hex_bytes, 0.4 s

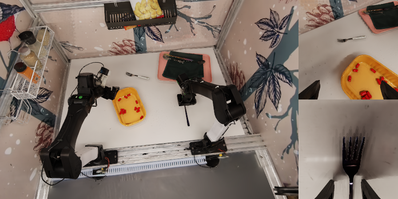R 200 927 462, 1 100 3, 100 -1 9, 39. L -225 734 482, 35 62 70, 90 0 -45, 88. Camera 945, -2 88 48, 100 2 0

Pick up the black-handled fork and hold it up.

7FE8087FD7F98027FC8E4800800800800800800000
